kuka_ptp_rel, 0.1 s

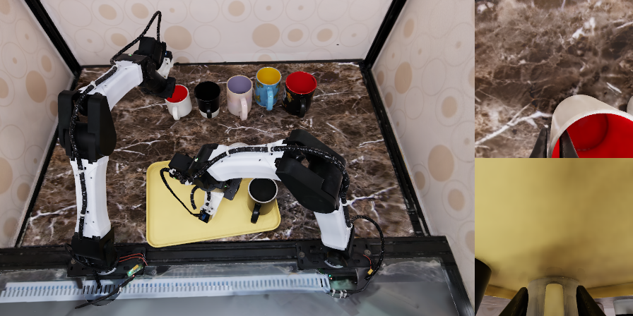R joints 66 112 76 -57 25 -84, 205 -21 38, 36 -22 -91, 49 87 -1, 46. L joints -13 132 112 -43 1 3, 542 182 69, 44 -11 -89, -27 -96 -1, 10. Camera -167 -45 821, 51 -1 -86, -3 -100 -1

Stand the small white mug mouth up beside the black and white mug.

R: PTP_REL {A1 -0.14, A2 0.17, A3 -0.05, A4 0.12, A5 -0.01, A6 -0.14}
R: GRIP(40.9)
L: GRIP(0.0)
